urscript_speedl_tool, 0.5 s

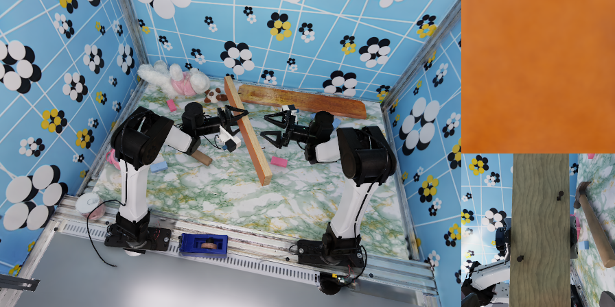R 138 683 554, -97 0 24, 0 100 1, 89. L 61 684 588, 96 0 26, 0 100 0, 65. Camera 851, 2 84 54, 100 -2 0

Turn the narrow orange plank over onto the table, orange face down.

speedl(in_tool([-0.032, 0.000, 0.052, -0.01, -0.03, 0.02]), a=5) # right
rq_move(5) # right
speedl(in_tool([0.000, 0.000, 0.000, 0.00, 0.00, 0.00]), a=5) # left
rq_move(109) # left
